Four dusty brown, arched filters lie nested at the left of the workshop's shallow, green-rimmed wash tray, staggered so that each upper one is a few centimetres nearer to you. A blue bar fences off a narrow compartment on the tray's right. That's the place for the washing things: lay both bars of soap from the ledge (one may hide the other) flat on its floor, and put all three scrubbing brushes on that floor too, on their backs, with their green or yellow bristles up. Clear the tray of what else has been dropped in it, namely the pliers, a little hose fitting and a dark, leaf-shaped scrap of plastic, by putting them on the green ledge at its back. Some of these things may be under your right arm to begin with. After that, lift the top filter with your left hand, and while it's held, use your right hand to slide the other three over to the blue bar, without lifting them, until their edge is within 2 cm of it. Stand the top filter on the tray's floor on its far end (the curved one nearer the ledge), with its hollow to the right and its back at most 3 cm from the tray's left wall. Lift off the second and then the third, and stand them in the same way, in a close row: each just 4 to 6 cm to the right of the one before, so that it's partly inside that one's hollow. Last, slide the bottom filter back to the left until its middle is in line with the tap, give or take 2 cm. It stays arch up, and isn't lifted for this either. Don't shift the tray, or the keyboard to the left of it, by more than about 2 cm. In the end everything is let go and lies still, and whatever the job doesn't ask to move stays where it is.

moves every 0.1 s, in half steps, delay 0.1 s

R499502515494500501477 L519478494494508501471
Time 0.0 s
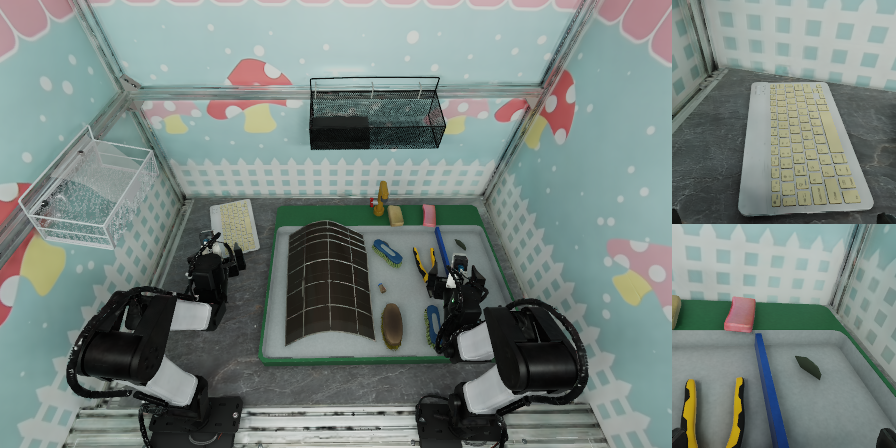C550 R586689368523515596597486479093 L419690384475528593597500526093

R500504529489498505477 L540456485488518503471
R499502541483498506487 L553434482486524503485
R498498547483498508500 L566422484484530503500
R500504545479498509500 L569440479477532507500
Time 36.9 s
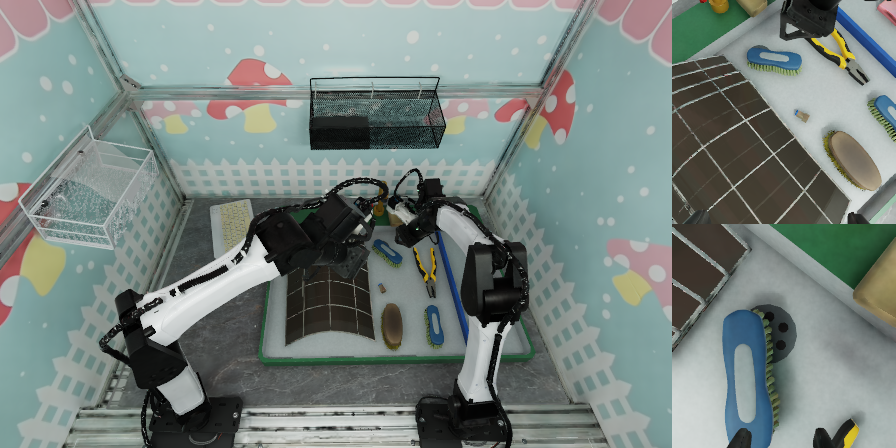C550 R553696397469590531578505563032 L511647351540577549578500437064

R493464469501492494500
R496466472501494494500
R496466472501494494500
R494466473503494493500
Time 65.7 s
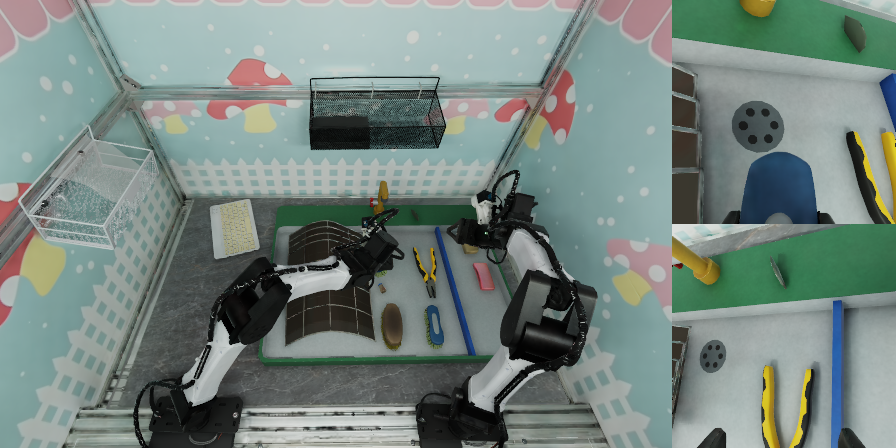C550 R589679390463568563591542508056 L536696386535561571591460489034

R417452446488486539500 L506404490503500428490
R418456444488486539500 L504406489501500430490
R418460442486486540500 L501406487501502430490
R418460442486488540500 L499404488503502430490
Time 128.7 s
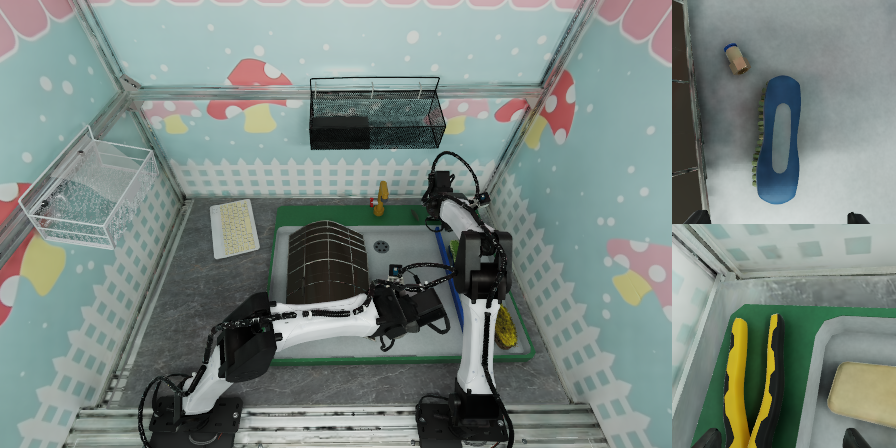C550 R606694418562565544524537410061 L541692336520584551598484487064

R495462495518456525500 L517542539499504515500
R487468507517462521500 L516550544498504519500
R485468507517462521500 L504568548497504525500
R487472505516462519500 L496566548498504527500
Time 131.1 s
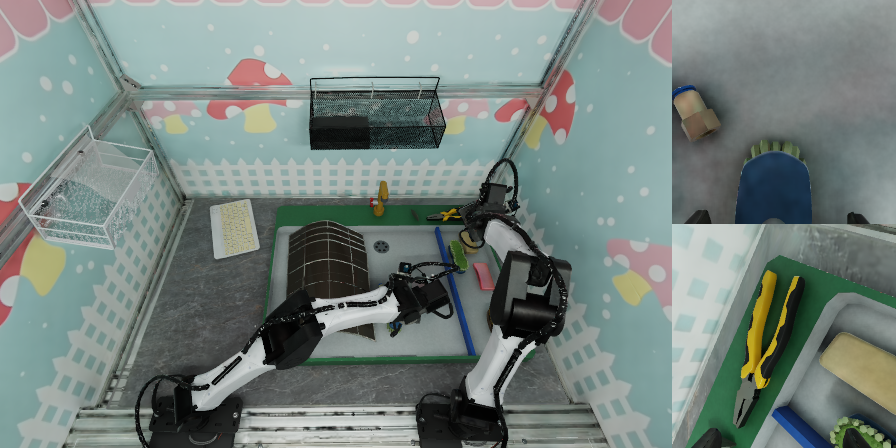C550 R606685408521570569544556430061 L547712351508587549599500484064

R501496504
R502496502
R502496502
R502496502
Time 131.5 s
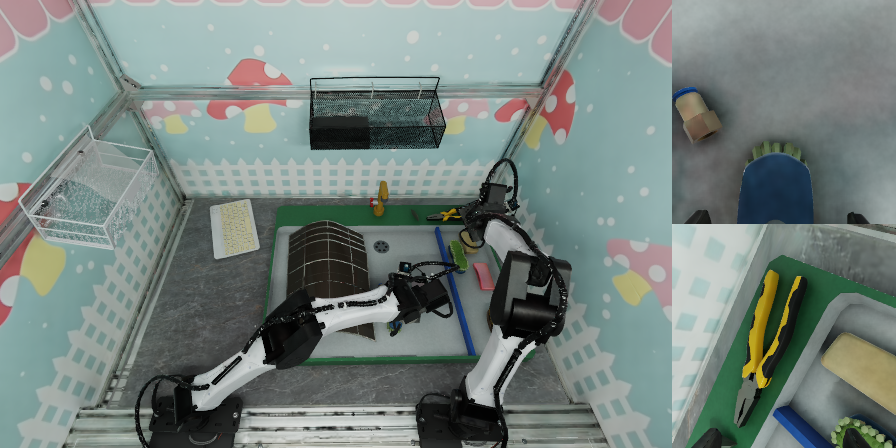C550 R606685408521570569544556430061 L547712351508587549599500484064

R502496502
R500496502
R500496502
hold
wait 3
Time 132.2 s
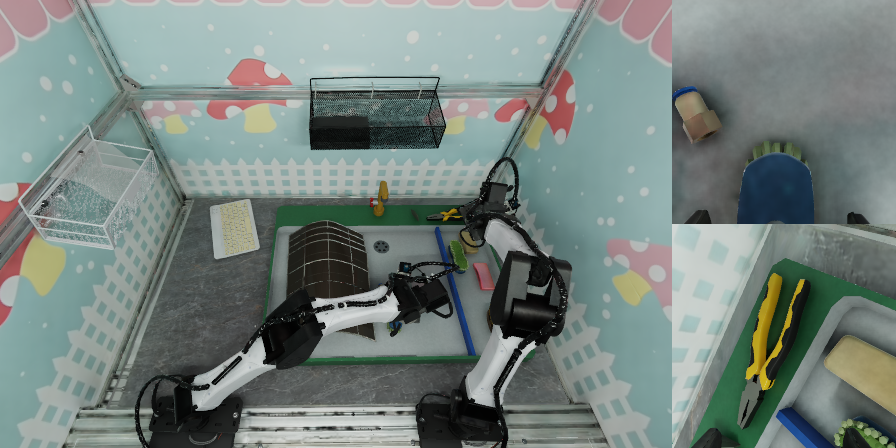C550 R606685408521569569544557431061 L547712351508587549599500484064

hold
L500500500500500500493
L500500500500500500493
L500500500500500500486
L500500500500500500486
L500500500500500500486
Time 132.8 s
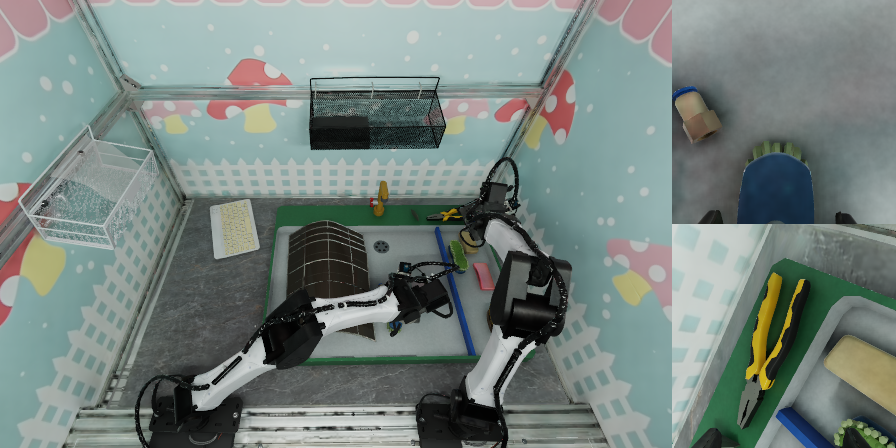C550 R606685408521569569544556430061 L547712351508587549599500484050

L500500500500500500486
L500500500500500500486
L500500500500500500486
L500500500500500500486
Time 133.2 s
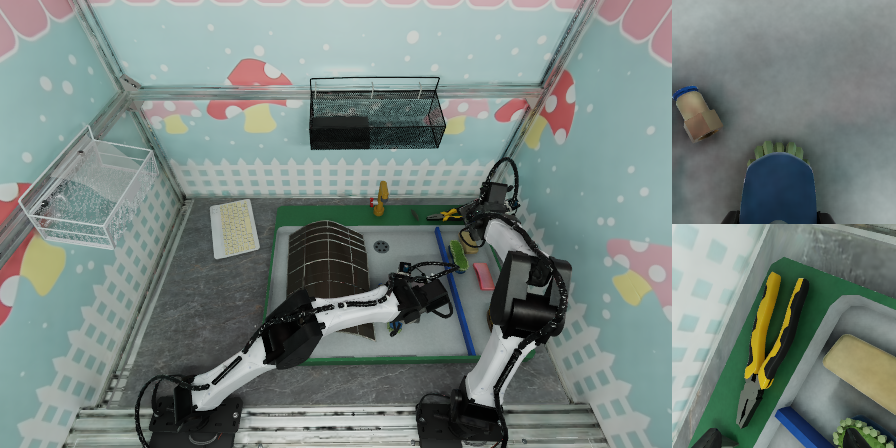C550 R606685408521569569544556430061 L547712351508587549599500484034

L500500500500500500493
L500500500500500500493
R488498492501494504500 L499470496500500498493
R474494483504488507500 L498440492
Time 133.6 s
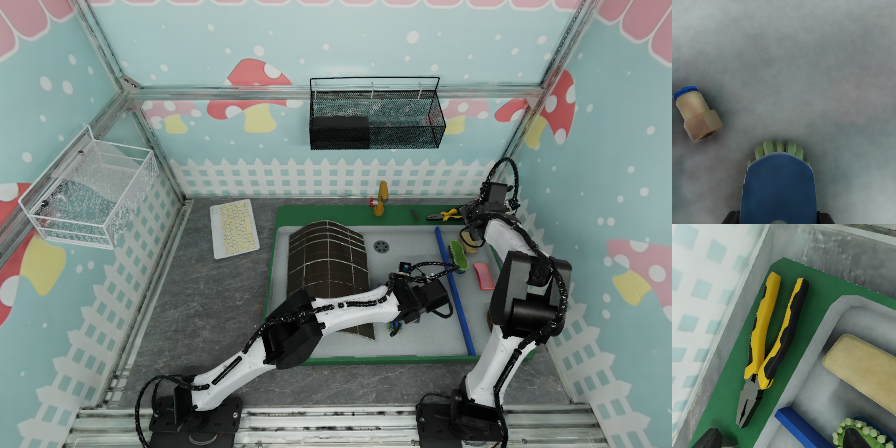C550 R606685408521569569544556430061 L547712351508587549599500484034

R462490476505482511500 L498412490
R445488465503474516500 L495394497502498489490
R437486463504468520500 L487392499501498484490
R429492458505464521500 L478406503498498470490
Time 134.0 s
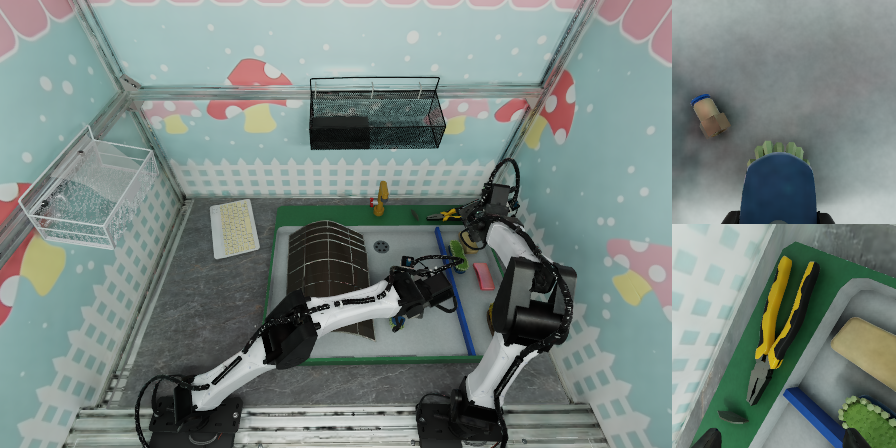C550 R602681405514568572546560434061 L547705350509587548599499483034

R425498455503462522500 L476406511498498455490
R424500453501462522500 L483406524499496441490
R424496453501462524500 L502404538501494430490
R422496451501462524500 L514408538502496426490
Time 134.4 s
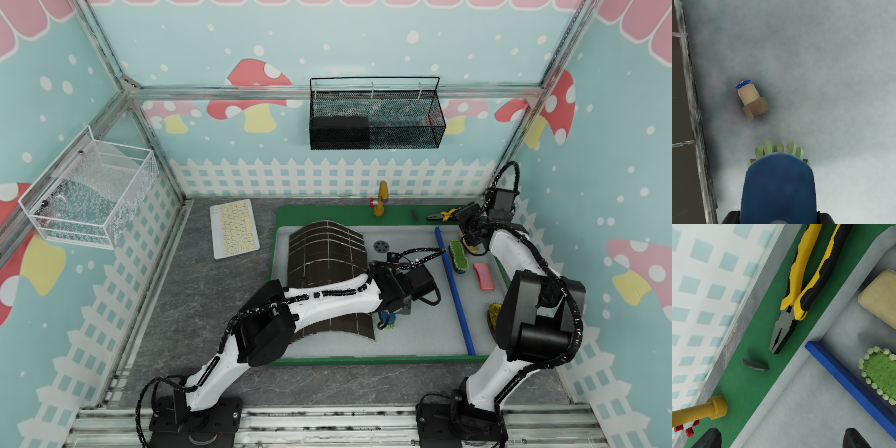C550 R593678400497566575549566444061 L539699350517588544598488485034

R421496450501462524500 L517410533504498425490
R421498450501460524500 L519410529504498423490
R421498448501460524500 L519402529504498423490
R419498448501460524500 L517396533503496421490
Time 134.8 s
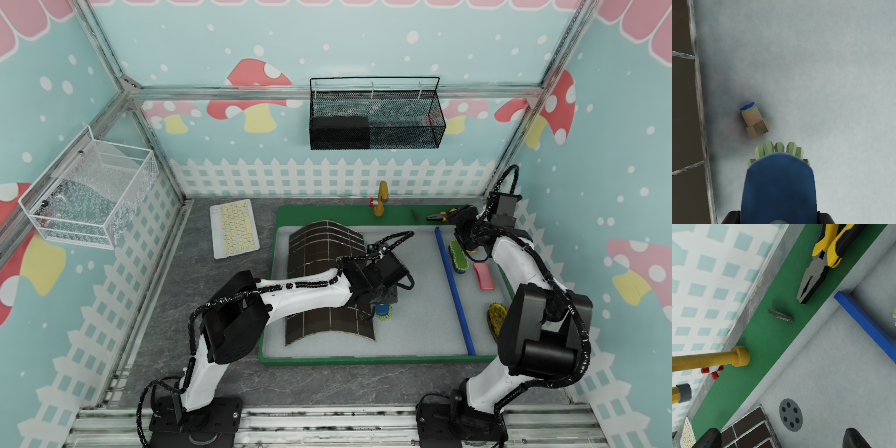C550 R583674393477563574550573454061 L535696355540582542591461490034

R419498446501460524500 L515392532505498421490
R417496446503458524500 L513392530505498421490
R418496444503458524500 L512390528505498421490
R418494444504458526500 L512386528505498421490
